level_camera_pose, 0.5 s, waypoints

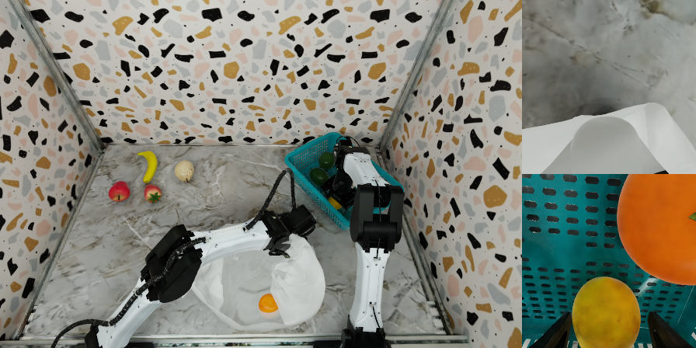R 273 856 577, 4 100 3, 62 -1 -78, 72. L 112 859 405, 31 92 24, 90 -21 -37, 46. Camera 888, 1 77 63, 100 -1 0
R568714394504600503562499422072 L528715351531592524590479463046

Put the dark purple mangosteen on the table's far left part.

L527714351530592523591480463039
